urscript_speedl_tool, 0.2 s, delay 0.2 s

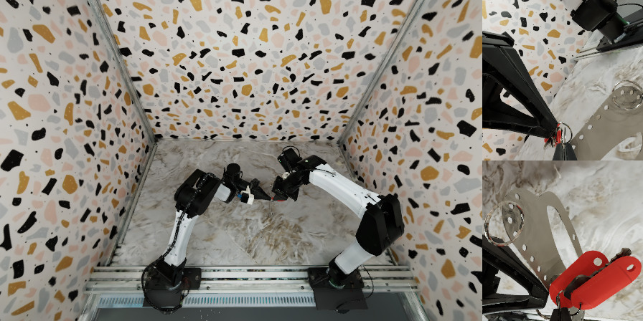R 162 726 414, -35 94 2, 87 33 -37, 2. L 132 746 423, 88 0 -48, -29 78 -55, 2. Camera 874, 2 76 64, 100 -3 0

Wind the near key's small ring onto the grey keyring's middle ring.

speedl(in_tool([0.003, -0.002, -0.002, 0.05, 0.06, -0.02]), a=5) # right
rq_move(255) # right
speedl(in_tool([-0.002, -0.009, -0.001, -0.01, 0.01, -0.01]), a=5) # left
rq_move(255) # left
